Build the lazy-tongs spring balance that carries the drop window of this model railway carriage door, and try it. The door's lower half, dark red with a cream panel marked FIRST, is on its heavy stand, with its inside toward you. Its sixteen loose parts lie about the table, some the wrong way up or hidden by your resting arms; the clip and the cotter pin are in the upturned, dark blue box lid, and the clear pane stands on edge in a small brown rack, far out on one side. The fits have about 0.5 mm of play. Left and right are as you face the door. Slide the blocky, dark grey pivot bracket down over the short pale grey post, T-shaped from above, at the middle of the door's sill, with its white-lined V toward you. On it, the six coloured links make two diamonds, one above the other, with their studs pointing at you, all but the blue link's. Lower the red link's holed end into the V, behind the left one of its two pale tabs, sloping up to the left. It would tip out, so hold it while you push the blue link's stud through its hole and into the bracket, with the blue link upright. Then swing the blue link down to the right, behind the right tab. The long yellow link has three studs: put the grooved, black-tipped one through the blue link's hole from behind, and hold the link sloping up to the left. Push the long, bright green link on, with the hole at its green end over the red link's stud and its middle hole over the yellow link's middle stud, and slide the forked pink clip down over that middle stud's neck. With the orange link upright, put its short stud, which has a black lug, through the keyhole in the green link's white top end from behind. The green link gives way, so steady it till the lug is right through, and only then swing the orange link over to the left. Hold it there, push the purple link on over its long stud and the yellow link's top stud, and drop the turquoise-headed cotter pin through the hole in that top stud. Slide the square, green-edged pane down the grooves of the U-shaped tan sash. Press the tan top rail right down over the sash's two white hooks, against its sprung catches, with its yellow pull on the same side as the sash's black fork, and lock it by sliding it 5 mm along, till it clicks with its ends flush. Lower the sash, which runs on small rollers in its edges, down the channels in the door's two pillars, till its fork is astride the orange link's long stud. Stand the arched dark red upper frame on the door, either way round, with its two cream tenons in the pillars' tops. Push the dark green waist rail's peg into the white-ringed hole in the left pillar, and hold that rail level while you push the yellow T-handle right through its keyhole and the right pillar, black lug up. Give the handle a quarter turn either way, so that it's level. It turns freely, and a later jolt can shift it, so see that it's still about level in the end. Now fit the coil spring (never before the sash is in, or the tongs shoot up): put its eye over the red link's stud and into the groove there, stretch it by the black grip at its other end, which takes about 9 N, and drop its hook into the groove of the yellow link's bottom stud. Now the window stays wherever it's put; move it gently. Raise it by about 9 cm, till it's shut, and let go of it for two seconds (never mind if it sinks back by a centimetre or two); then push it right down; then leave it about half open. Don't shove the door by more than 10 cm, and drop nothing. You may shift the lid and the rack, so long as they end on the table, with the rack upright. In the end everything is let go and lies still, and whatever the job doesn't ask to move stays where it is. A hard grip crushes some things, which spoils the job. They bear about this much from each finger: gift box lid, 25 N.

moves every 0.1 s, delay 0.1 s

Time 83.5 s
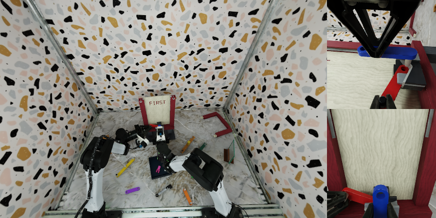C546 R491676373489496599599501511016 L476681376591488540513599499008

R501497500503501499490
R502495499503501500490
R502493499
R502494499
R502495500
